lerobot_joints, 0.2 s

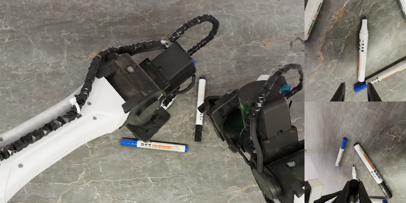R joints 29 85 44 -9 -7 77, 321 -101 79, 50 42 -75, -53 -54 -66, 13. L joints -44 116 91 -63 -1 -6, 285 32 55, 2 -2 -100, -61 -79 1, 33. Camera 163 -5 751, 22 2 -98, 11 -99 0
{"right_j1.pos": 28.7, "right_j2.pos": 84.8, "right_j3.pos": 44.2, "right_j4.pos": -8.8, "right_j5.pos": -7.3, "right_j6.pos": 76.8, "right_grip.pos": 15, "left_j1.pos": -44.1, "left_j2.pos": 116.2, "left_j3.pos": 91.3, "left_j4.pos": -62.6, "left_j5.pos": -0.5, "left_j6.pos": -6.5, "left_grip.pos": 36}

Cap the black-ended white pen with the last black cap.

{"right_j1.pos": 27.0, "right_j2.pos": 77.6, "right_j3.pos": 37.0, "right_j4.pos": 3.6, "right_j5.pos": -9.9, "right_j6.pos": 79.2, "right_grip.pos": 0, "left_j1.pos": -45.1, "left_j2.pos": 120.5, "left_j3.pos": 95.3, "left_j4.pos": -63.4, "left_j5.pos": -0.5, "left_j6.pos": -7.7, "left_grip.pos": 36}
